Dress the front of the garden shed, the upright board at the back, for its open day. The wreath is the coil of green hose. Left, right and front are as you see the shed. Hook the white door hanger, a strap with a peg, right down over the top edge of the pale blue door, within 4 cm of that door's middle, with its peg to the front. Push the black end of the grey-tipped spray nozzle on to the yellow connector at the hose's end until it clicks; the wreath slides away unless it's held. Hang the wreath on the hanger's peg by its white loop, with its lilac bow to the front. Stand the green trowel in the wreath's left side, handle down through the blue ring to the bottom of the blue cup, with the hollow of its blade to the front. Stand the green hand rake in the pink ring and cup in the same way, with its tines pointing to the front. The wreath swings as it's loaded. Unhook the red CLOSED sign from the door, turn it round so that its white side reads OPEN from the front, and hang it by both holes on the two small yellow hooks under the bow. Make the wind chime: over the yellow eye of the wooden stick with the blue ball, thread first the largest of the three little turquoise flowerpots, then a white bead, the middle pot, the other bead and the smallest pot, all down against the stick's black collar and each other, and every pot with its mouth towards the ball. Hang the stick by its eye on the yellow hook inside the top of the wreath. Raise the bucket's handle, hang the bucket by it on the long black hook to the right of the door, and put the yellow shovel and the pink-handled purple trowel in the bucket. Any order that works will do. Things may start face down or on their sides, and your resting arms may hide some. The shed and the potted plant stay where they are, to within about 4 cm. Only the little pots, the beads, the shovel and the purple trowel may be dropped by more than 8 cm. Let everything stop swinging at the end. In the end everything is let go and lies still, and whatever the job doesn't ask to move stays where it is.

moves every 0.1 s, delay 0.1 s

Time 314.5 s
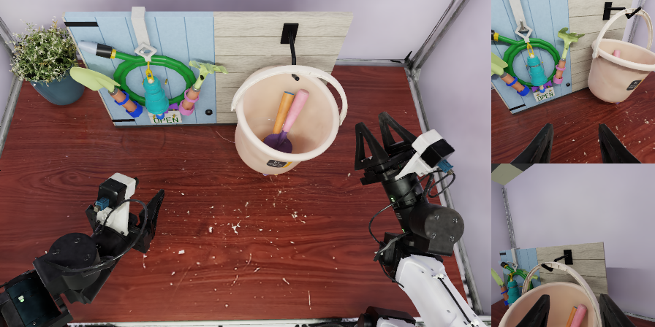C563 R561628341459465584587513548047 L466649317540521589591500459047

hold
hold
hold
hold
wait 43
done
